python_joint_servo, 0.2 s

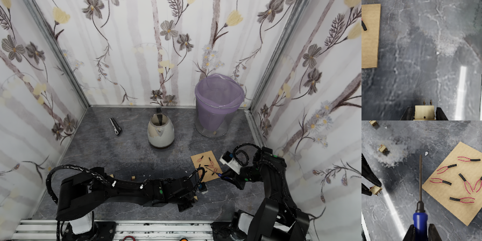R joints -24 69 45 -71 -43 -81, 192 -262 135, 21 65 -73, 84 -50 -20, 14. L joints -73 105 55 1 2 1, 124 -131 55, 15 -64 -75, -97 -23 0, 21. Camera -114 -52 864, 65 -2 -76, 0 -100 2
right.servo_j([-0.422, 1.208, 0.782, -1.232, -0.747, -1.405])
right.gripper.move(0.014)
left.servo_j([-1.267, 1.832, 0.963, 0.024, 0.035, 0.021])
left.gripper.move(0.021)

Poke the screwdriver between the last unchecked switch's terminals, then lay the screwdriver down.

right.servo_j([-0.615, 1.163, 0.632, -1.216, -0.702, -1.727])
right.gripper.move(0.000)
left.servo_j([-1.273, 1.898, 0.943, 0.158, -0.051, -0.054])
left.gripper.move(0.000)
